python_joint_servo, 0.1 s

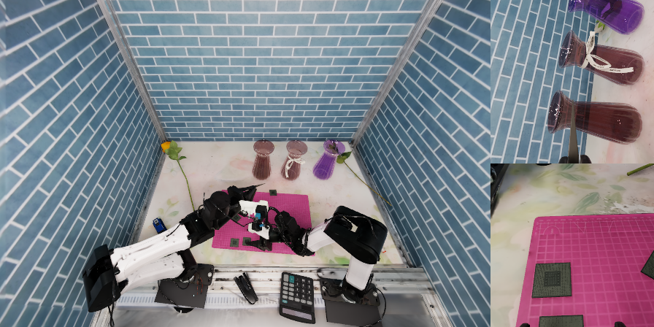R joints 56 107 29 48 -29 -16, 154 75 41, 1 91 -42, 100 -1 0, 51. L joints -49 50 31 9 -12 67, 249 75 261, 80 -58 -18, -34 -18 -92, 6. Camera -149 59 887, 63 7 -77, 10 -99 0
right.servo_j([0.982, 1.863, 0.513, 0.844, -0.509, -0.276])
right.gripper.move(0.051)
left.servo_j([-0.854, 0.871, 0.542, 0.150, -0.217, 1.167])
left.gripper.move(0.006)

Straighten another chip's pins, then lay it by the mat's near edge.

right.servo_j([0.911, 1.678, 0.374, 0.781, -0.278, -0.136])
right.gripper.move(0.052)
left.servo_j([-0.854, 0.872, 0.542, 0.150, -0.217, 1.167])
left.gripper.move(0.000)
